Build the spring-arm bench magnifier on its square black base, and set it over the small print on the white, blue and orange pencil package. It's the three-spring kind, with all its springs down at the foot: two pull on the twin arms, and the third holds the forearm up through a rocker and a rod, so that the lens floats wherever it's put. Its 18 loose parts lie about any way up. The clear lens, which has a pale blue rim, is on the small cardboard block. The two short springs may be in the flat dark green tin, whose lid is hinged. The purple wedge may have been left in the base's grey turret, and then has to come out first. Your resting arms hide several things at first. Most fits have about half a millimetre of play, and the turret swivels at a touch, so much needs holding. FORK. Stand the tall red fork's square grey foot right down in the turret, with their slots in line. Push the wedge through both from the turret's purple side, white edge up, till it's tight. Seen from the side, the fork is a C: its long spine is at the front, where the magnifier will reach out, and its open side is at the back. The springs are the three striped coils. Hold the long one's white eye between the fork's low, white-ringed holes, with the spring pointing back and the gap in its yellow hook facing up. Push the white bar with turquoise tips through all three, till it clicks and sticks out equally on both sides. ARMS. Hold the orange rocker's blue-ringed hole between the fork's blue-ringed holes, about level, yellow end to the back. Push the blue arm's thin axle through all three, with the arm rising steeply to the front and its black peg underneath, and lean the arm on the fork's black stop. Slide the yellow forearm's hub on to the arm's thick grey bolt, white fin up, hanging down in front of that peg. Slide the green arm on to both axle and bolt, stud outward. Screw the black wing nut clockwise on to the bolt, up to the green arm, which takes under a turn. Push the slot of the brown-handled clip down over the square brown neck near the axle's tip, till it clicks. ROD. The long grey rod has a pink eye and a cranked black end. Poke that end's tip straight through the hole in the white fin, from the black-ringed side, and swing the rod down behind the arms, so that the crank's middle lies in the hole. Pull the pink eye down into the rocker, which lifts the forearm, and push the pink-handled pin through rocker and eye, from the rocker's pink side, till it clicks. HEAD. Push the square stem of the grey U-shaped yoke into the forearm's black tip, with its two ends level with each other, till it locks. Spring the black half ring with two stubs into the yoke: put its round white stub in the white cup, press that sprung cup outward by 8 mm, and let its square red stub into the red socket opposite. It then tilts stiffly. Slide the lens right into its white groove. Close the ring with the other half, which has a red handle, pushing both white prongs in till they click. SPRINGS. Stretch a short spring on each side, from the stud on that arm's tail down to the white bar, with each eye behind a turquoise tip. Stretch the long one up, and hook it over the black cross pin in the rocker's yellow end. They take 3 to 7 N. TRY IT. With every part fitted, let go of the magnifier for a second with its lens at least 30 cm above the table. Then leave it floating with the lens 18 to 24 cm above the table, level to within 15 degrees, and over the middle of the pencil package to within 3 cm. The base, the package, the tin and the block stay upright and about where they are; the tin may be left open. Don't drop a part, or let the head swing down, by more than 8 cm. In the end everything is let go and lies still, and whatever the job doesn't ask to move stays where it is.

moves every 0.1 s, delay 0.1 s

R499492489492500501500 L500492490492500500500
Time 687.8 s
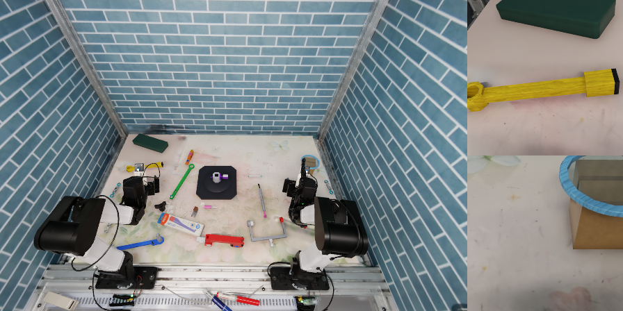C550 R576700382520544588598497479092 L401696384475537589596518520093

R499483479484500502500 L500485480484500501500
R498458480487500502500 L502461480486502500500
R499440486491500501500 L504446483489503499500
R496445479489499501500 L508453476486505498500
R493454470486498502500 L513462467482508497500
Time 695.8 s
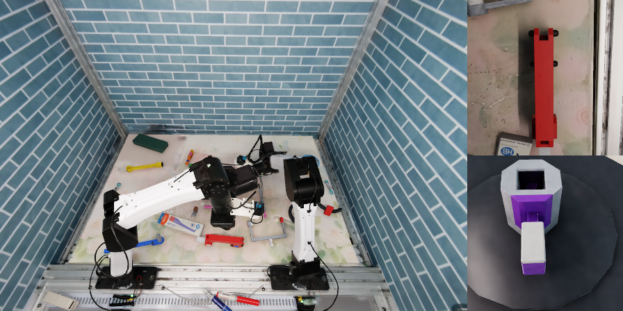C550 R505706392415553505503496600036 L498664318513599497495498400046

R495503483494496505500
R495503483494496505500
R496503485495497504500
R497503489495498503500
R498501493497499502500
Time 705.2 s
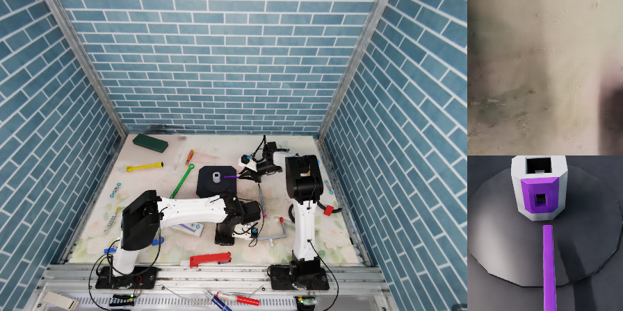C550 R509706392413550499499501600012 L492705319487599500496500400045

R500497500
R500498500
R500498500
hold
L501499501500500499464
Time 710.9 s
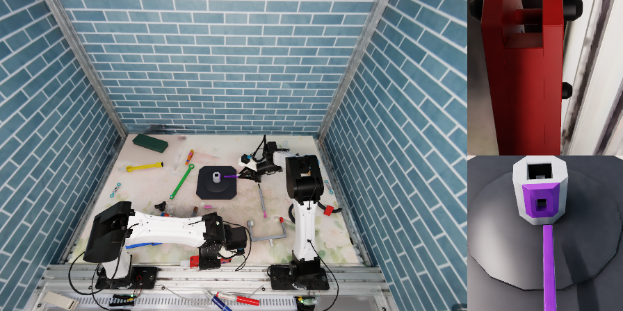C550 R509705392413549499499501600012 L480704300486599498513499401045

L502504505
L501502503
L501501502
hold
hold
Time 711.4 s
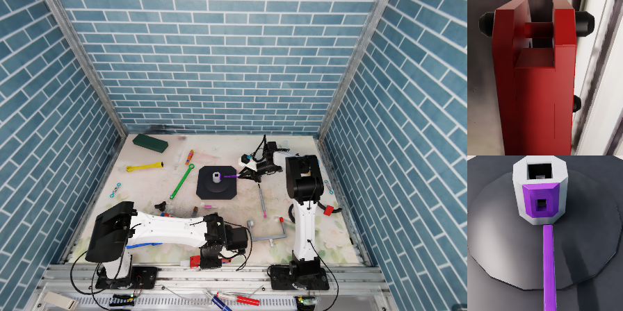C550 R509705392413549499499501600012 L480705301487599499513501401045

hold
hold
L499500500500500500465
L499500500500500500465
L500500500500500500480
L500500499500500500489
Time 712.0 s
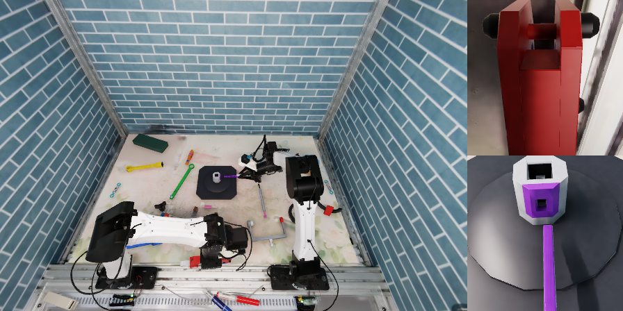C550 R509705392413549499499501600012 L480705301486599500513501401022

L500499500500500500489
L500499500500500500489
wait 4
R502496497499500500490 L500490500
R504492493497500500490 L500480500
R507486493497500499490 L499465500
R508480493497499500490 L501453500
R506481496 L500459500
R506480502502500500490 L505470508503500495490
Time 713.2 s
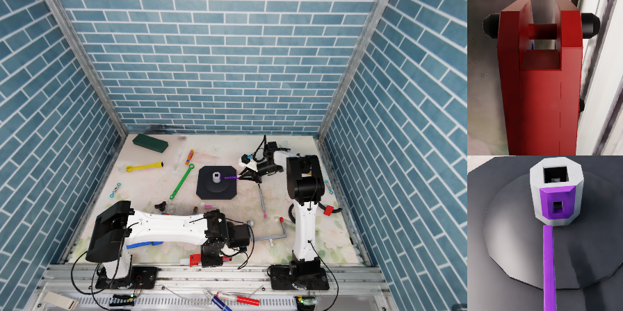C550 R509704389413550496498505600012 L482698301486599500513501401022

R506479507504500501490 L509481516507500491490
R505475510506501501490 L518485524510500486490
R506474512507501501490 L526484531512499482490
R504478510506501501490 L530481538515498479490
R503483508504500501490 L530480542517498478490
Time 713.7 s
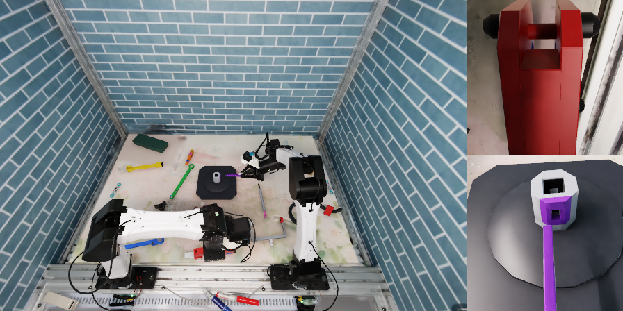C550 R511699390413550497499504600012 L485694307494600507514507401022

R502488506503500501490 L525482535514498481490
R502490505 L524477537515498481490
R502492505 L526473540516497479490
R501491505 L522474535515497481490
R501492505 L522469538517496480490
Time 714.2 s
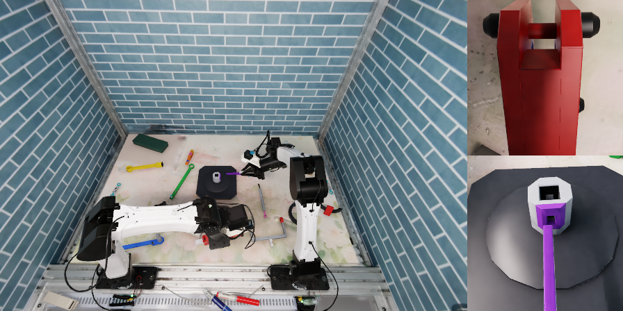C550 R511697390413550498499502600012 L492692319510597521520518404022

R500494503 L523465541518496480490
R500496501 L521467537516496481490
R500497500 L520462541518495480490
R500497500 L519459542519494479490
R499498500 L517460537518495481490
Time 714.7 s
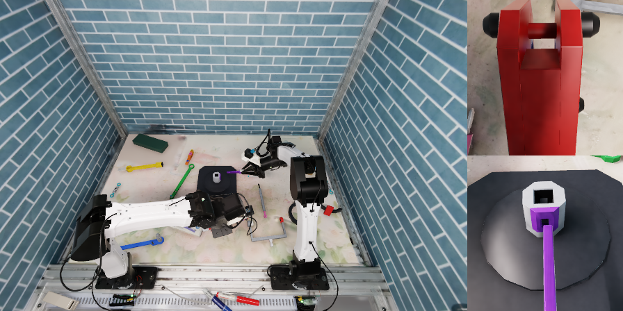C550 R512696391413550498499501600012 L496687330522591535528528408022

L516454541519493480490
L514450543521492479490
L513453539519493480490
L510448540520492479490
L509444541521492478490
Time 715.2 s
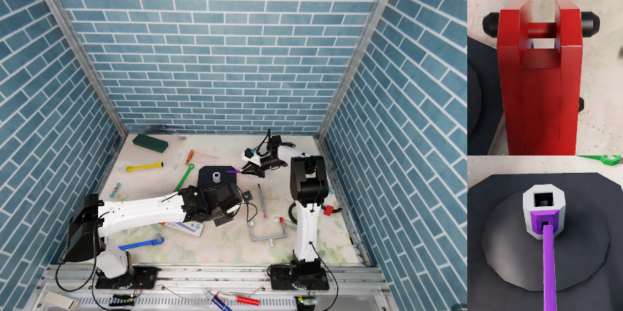C550 R512695391413549499499501600012 L497680341529582550539537416022

L508446537520492480490
L505441539521491479490
L503437539522490479490
L501440535521491480490
L498437535521490479490
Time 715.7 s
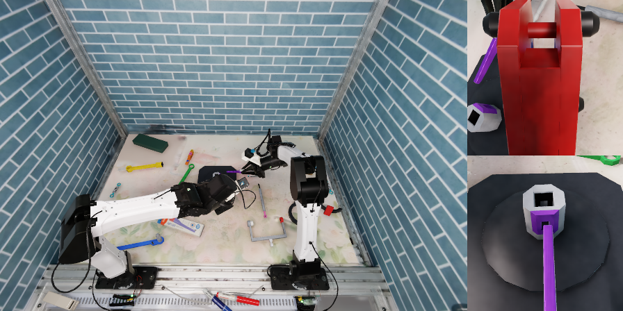C550 R512695391413549499499501600012 L497672352534569564551544426022

L497437533521490479490
L496436532521490479490
L498442526518492481490
L498445522517492482490
L498447519516493482490
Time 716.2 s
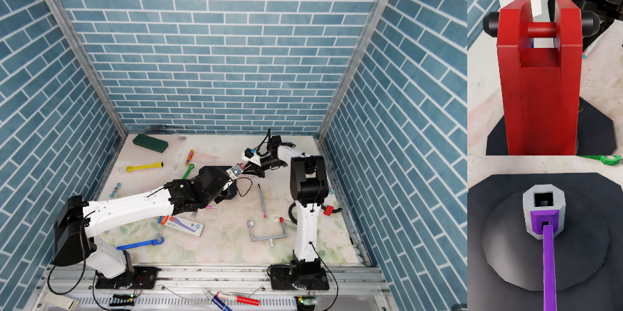C550 R512695391413549499499501600012 L494663361534556576561548437022

L497448518516493482490
L497451516514494483490
L498451515514494484490
L498451514513494484490
L498452513513494484490
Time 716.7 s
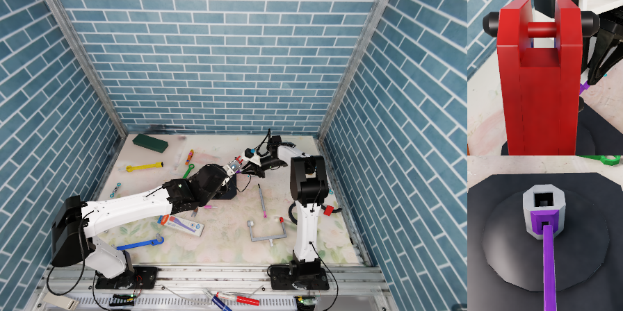C550 R512695391413549499499501600012 L493660364533549581567548443022

L497452513513494484490
L496452513513495484490
L496453513513495484490
L497455511512496485490
L498456508511496486490
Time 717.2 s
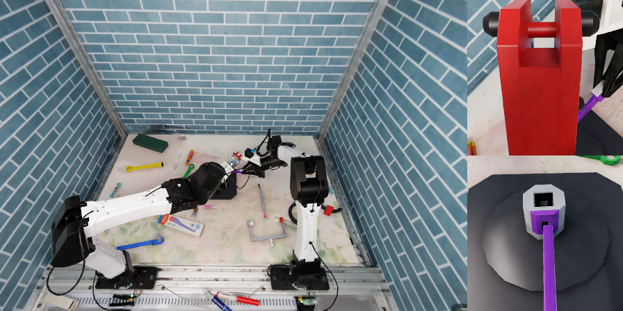C550 R512695391413549499499501600012 L493657367532545584571548448022

L499457507510497487490
L499458506510497487490
L499459506510498487490
L499459506510498487490
L500461505509498488490
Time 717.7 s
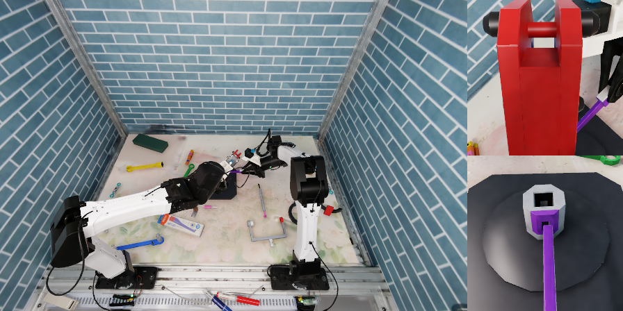C550 R512695391413549499499501600012 L492655367532542585572547449022

L501471505507498490490
L503482504505499494490
L504490503503500496490
L504494502
L503497501
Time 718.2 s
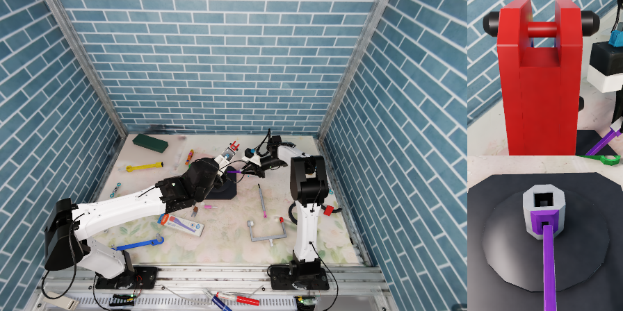C550 R512695391413549499499501600012 L492647368533533588577544454022

L502499501
hold
hold
L502501500
L502501500
L502502500
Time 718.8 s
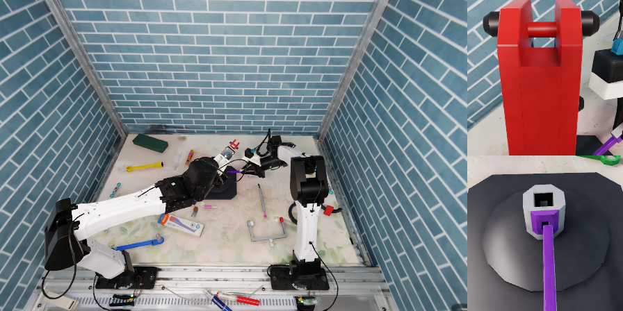C550 R512695391413549499499501600012 L492646369534532589578543455022

L502503499
L501503499
L501504499
L501504499
L500501504501498497490
L499498509504495493490
L498494514506493490490
L495493517508490487490
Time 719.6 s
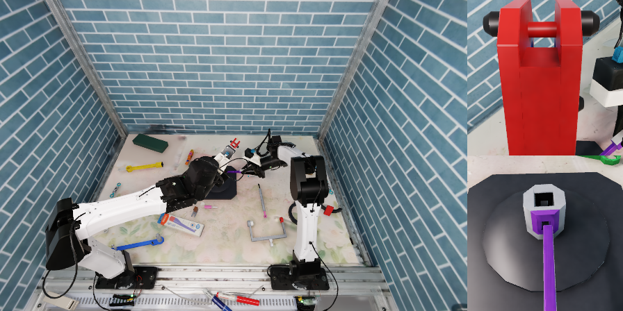C550 R512695391413549499499501600012 L493644370534529589580542456022

L495507521508487484490
L497520523508484482490
L496533523508484482490
L493537521507484482490
L487530515508485481490
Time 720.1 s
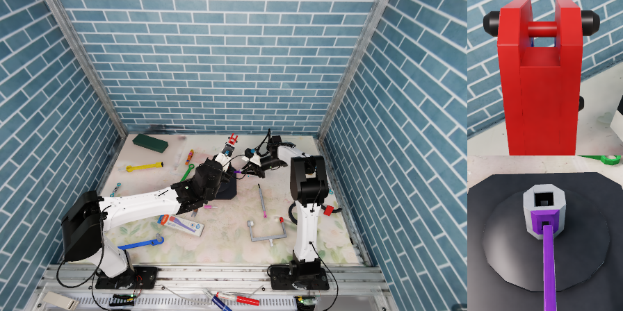C550 R512695391413549499499501600012 L494651378525517595590532471022

L484522512508485480490
L482516508508487481490
L482516506508488482490
L481519503506489484490
L481522502505490486490
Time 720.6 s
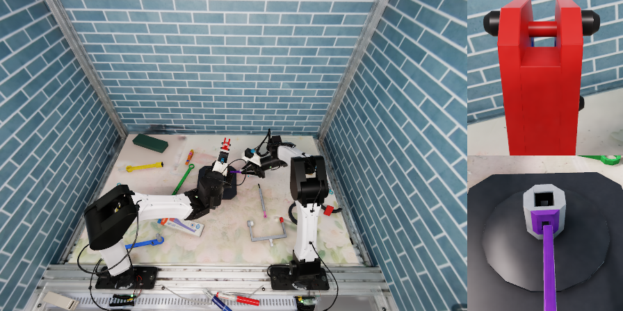C550 R512695391413549499499501600012 L491660382512506599598517487022

L482521500504491489490
L482520499503492490490
L484519498502494493490
L486518498501495495490
L487517498500496496490
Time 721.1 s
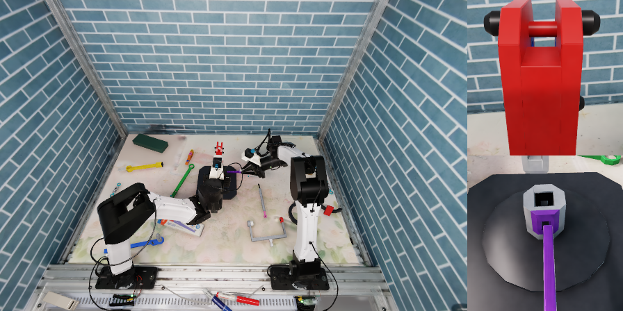C550 R512695391413549499499501600012 L487666383504500600600505496022

L489517498500497497490
L489517498500497497490
L490518498500497498490
L490518497
L490518497499498499490
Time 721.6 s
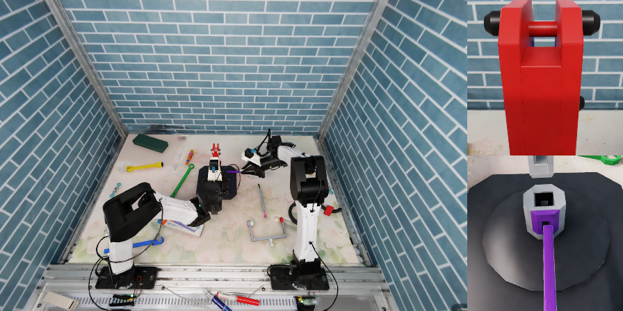C550 R512695391413549499499501600012 L484668383499497600600500501022

L491518497
L493520498
L494523498497500502490
L494523498497500503490
L494520498497500503490
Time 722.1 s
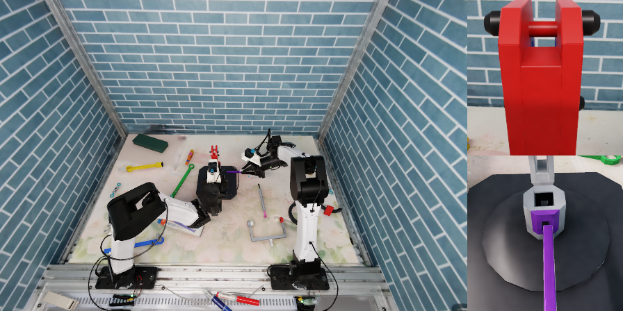C550 R512695391413549499499501600011 L483671383498497600600497502022

L495517498497500503490
L495515498497500503490
L495514498497500503490
L495514498497500503490
L495514498497500503490
L496513498497500502490
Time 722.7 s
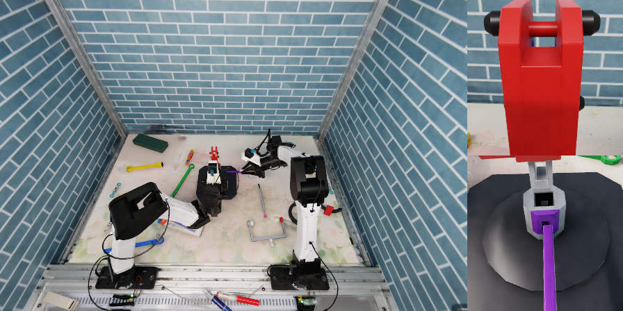C550 R512695391413549499499501600012 L483673383498497600600498502022

L498509499
L499506499
L500504499
L500504500
L500502500
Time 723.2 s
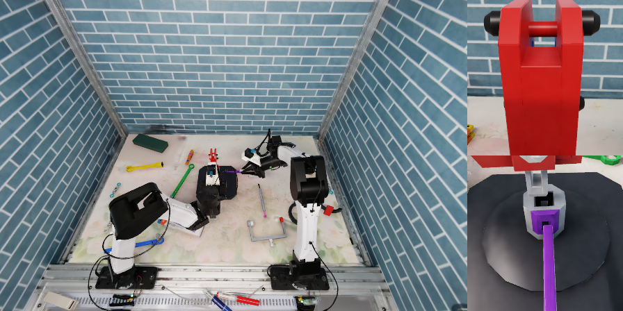C550 R512695391413549499499501600012 L482675382498499600600499502022

hold
hold
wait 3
L500500501501499500490
L499501503501498499490
L499501504501497499490
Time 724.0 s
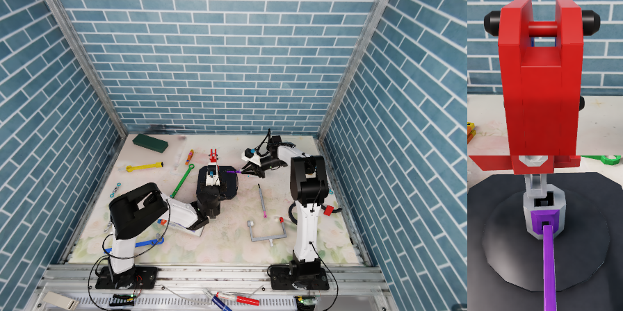C550 R512695391413549499499501600011 L482676382498500600600500502022

L500498505501497498490
L500497505501497498490
L501497504
L501497503
L501497503
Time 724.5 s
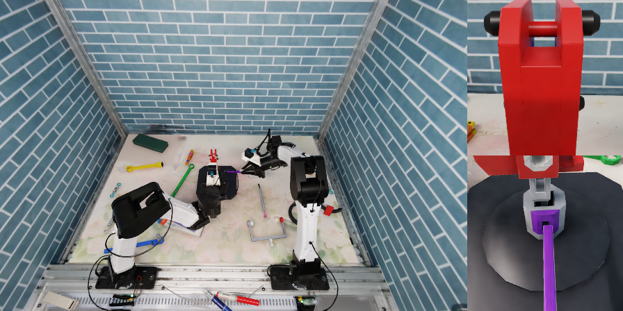C550 R512695391413549499499501600011 L482677383497500600600500503022

L501497503
L501497503
L501497502
L500497501
L500497500
L500498500
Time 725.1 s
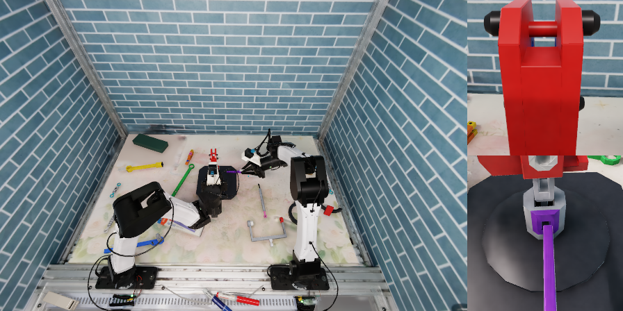C550 R512695391413549499499501600012 L482676384495500600600499505022

L501498500
L501498500
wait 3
L500501500
L500502500
L500504500500501499490
L500506500
L499507500
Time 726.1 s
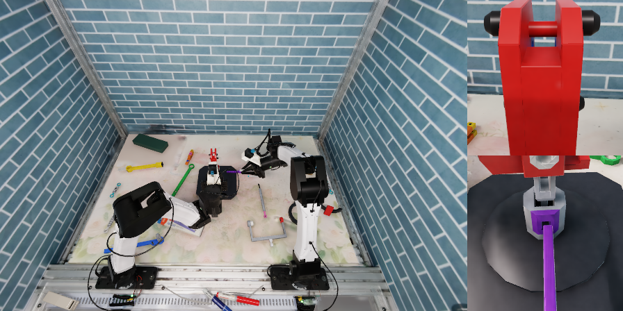C550 R512695391413549499499501600012 L482676384495499600600498505022

L499508500
L499508499
L498509499
L498508499
L499508500
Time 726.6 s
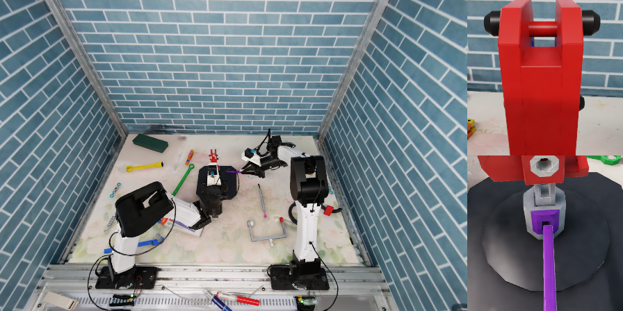C550 R512695391413549499499501600011 L482677384495499600600498505022

L499508500
L499508500
L499508500
L499508500
L499508500
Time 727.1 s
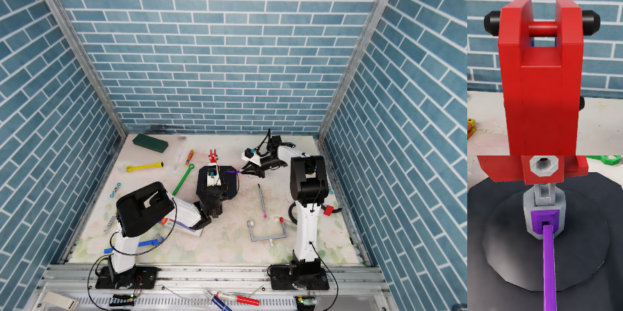C550 R512695391413549499499501600011 L482678383494499600600496506022

L500507500499502502490
L500507501498502503490
L500507501498502503490
L500507501498501503490
L500506501498501503490
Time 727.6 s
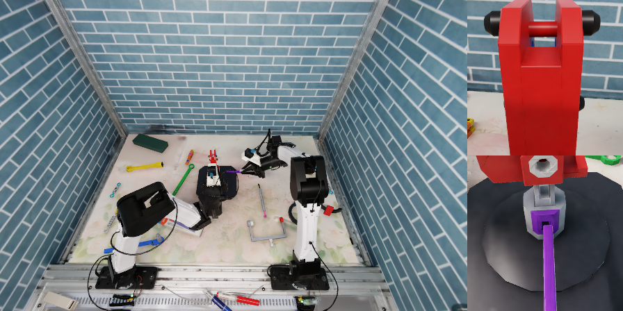C550 R512695391413549499499501600011 L482678383495498600600496505022

L499505501498501503490
hold
L498497499
L497495499
L497495499
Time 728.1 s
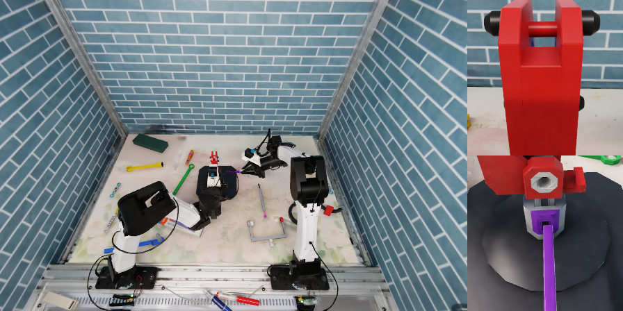C550 R512695391413549499499501600011 L482681384498501600600499502022

L498495499
L498495499
L498495499
L498495499
L498496499
L498498499501498498490
L498501499502498498490
L499505499502498498490
L499508499502499498490
L499509499502499498490
L499512499
L500515500501499500490
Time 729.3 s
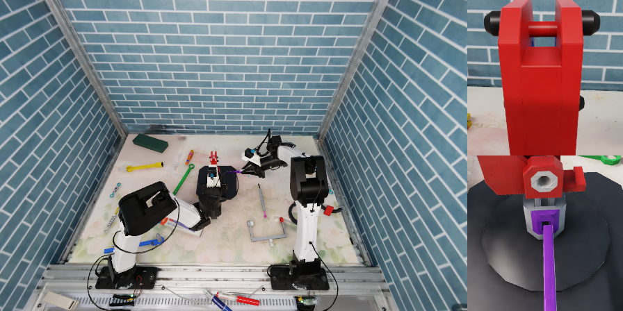C550 R512695391413549499499501600011 L482681384497500600600497503022

L500517500
L501518500499500502490
L501518501
L501518501
L501518501
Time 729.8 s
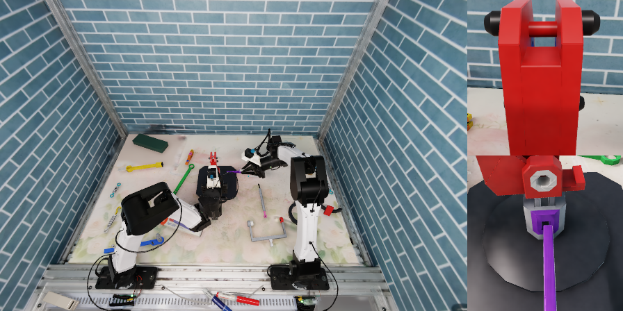C550 R512695391413549499499501600011 L482681383496498600600496504022

L501518501
L501518501
L501517501498501502490
L501517502497501502490
L501517502497501502490
L501517502497501502490
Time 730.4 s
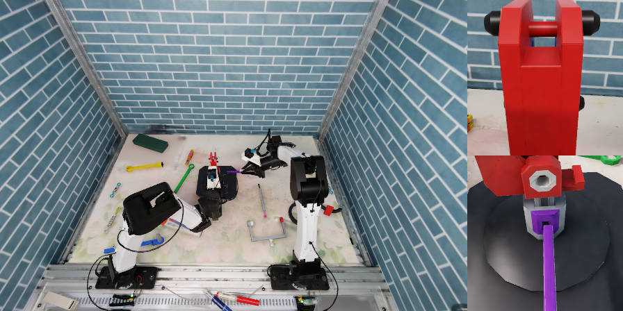C550 R512695391413549499499501600011 L482681383495497600600496505022

L501517502497501502490
L501517502497501502490
L501517502497501502490
L501517502497501502490
L501517502497501502490
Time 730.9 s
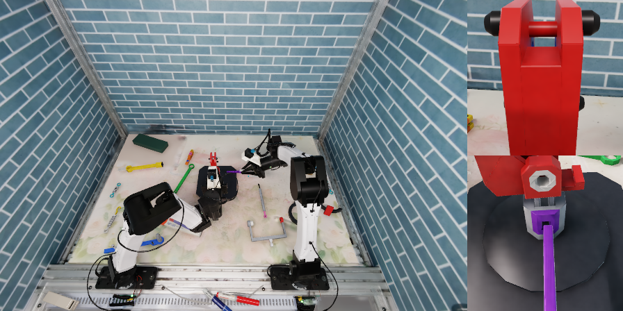C550 R512695391413549499499501600011 L482681383495497600600496505022

L501517503497501502490
L501520503496502503490
L501523503495502503490
L501524503495502503490
L500527504494501504490
L500530504494502504490
L500530504493502504490
L500530504493502504490
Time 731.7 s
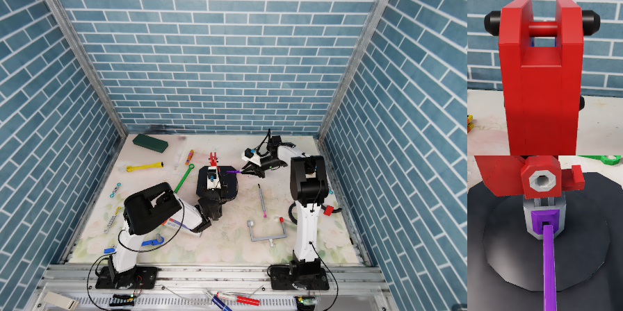C550 R512695391413549499499501600011 L482681383495496600600496505022

L500530504493502504490
L500530504493502504490
L500530504493502504490
L500530504493502504490
L500530504493502504490
L500530504493502504490
L500530504493502504490
L500530504493502504490
L500530504493502504490
L500530504493502504490
L500530504493502504490
L500530504493502504490
L500500500500500500490
hold
hold
hold
hold
L500500500
hold
hold
hold
hold
hold
hold
L500505500
L499509501498500501490
L499514502497500502490
L499518502496500502490
L499523503495501503490
L500527503494501504490
L500527503494501504490
L499530504493501504490
L499533504492501504490
L499536504492501505490
L500539505491502505490
L499542505491502506490
L499544505490502506490
L500544505490502506490
L500544505490502506490
L500544505490502506490
L500544505490502506490
L500544505490502506490
L500544505490502506490
L500544505490502506490
L500544505490502506490
L500544505490502506490
L500544505490502506490
L500544505490502506490
L500544505490502506490
L500544505490502506490
L500544505490502506490
L500500500500500500490
hold
hold
hold
hold
L500500500
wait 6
L501502501498501501490
L501504502497501502490
L501504502496502502490
L501503503495502502490
L500501503496502502490
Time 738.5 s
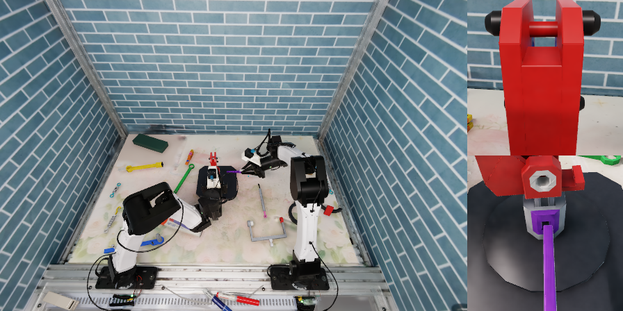C550 R512695391413549499499501600011 L482681383495497600600496505022

L500498503497501501490
L500500502
L500501502
L500503501
L501504501
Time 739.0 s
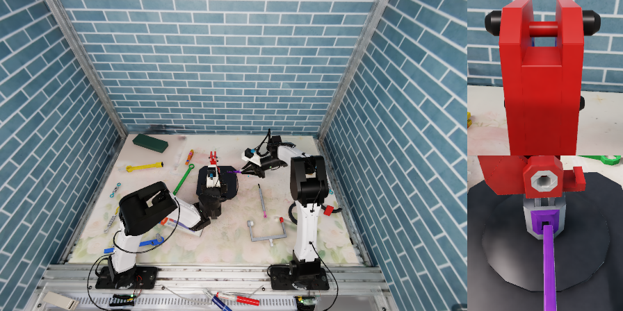C550 R512695391413549499499501600011 L482681384496500600600496504022

L501506501
L501508501
L501508501
L501508501
L501508501
L501508501
L501507501
L501507501
L501507501
L501507501
L501507501
L501507501
L501507501
L501507501
L501507501
L501506501498501502490
L501505501498501503490
L501504501498502503490
L501503501498502504490
L501500501499502503490
L501498501499502503490
L501500501499502503490
L501502501499502503490
L501504501499502503490
L501505501499502503490
L501507501499502503490
L501510501499502504490
L501510501499502504490
L501509501499502503490
L501509502498502503490
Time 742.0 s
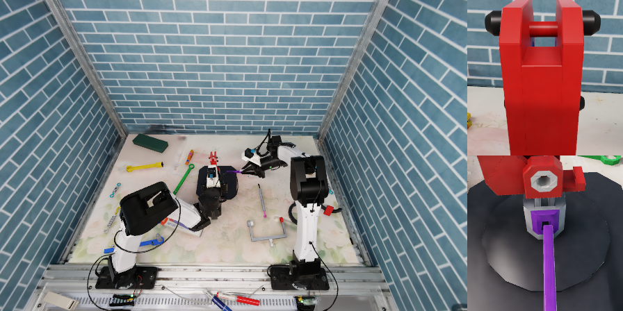C550 R512695391413549499499501600011 L482681384496499600600496504022

L501509502498502503490
L501509502498502503490
L501509502498502503490
L501509502498502503490
L501509502498502503490
L501509502498502503490
L501509502498502503490
L501509502498502503490
L501509502498502503490
L501509502498502503490
L501508501498501504490
L502506500498501505490
L503505500498501505490
L503503500498500505490
L504500500499500504490
L505497500499500504490
L505499500499500504490
L505501500499500503490
L504503500500501503490
